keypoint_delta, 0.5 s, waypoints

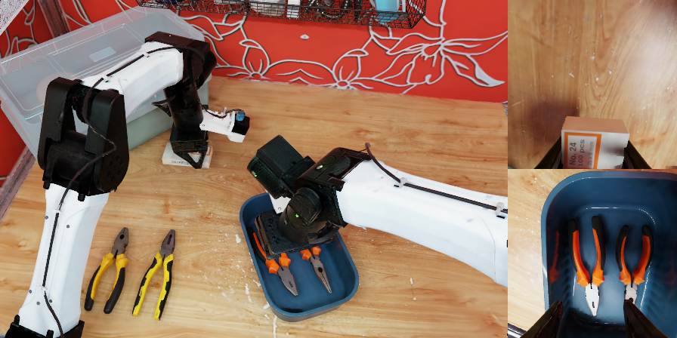R 60 627 346, -13 97 23, 94 5 33, 57. L -109 660 568, 11 99 -7, -1 -6 -100, 50. Camera 724, 1 78 63, 100 -1 0

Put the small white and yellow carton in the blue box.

R500497499495498499503500503 L498468496504503523503496502
